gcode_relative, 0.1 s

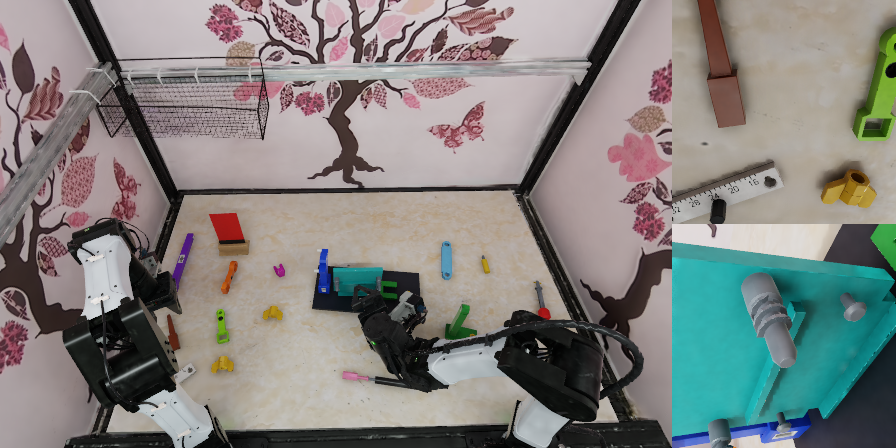R 294 -12 86, 88 28 -38, -29 -31 -90, 89. L 255 429 144, -7 -14 -99, 32 -94 11, 47. Camera -126 64 894, 64 -1 -77, -3 -100 0

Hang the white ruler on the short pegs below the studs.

T2 G91 G1 X-8.6 Y2.5 Z-4.1 A0.0 B0.9 C1.9 S48.3
